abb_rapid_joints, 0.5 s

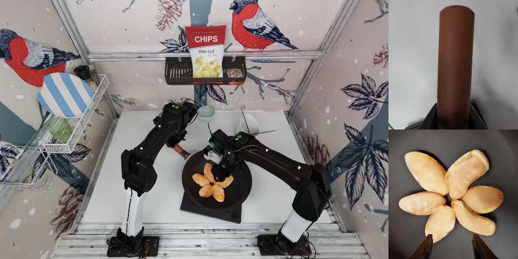R joints 43 99 87 -71 -8 0, 239 -57 143, -2 18 -98, 68 -71 -15, 47. L joints -28 122 126 -91 -20 -81, 390 162 182, 19 29 -94, 80 -60 -2, 31. Camera -119 51 884, 64 0 -77, -1 -100 -1
T_ROB_R: MoveAbsJ [42.9,99.3,86.9,-71.0,-7.5,-0.1], vmax, fine, tool0;
T_ROB_R: g_MoveTo 46.6;
T_ROB_L: MoveAbsJ [-28.2,122.2,126.5,-91.5,-20.4,-80.6], vmax, fine, tool0;
T_ROB_L: g_MoveTo 31.2;

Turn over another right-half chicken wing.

T_ROB_R: MoveAbsJ [47.8,113.0,97.4,-83.9,13.8,-41.3], vmax, fine, tool0;
T_ROB_R: g_MoveTo 47.0;
T_ROB_L: g_MoveTo 24.5;
